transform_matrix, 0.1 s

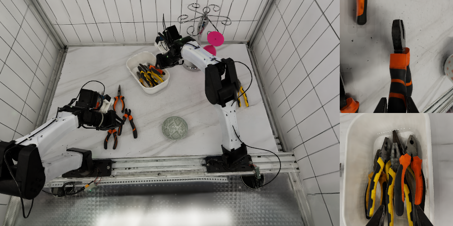R 479 -13 111, 30 48 -82, 48 -82 -31, 32. L 186 172 67, 18 -57 -80, -2 -82 58, 20. Camera -183 -34 845, 47 -2 -88, -4 -100 1
right matrix: 0.825 0.481 0.297 0.479 0.305 -0.821 0.483 -0.013 0.476 -0.308 -0.824 0.111; gripper: 0.032
left matrix: 0.983 -0.021 0.182 0.186 0.089 -0.815 -0.572 0.172 0.160 0.579 -0.800 0.067; gripper: 0.020

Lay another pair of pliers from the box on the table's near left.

right matrix: 0.824 0.481 0.299 0.480 0.303 -0.821 0.484 -0.013 0.478 -0.308 -0.822 0.112; gripper: 0.031
left matrix: 0.978 -0.017 0.208 0.199 0.110 -0.802 -0.588 0.148 0.177 0.598 -0.782 0.055; gripper: 0.000
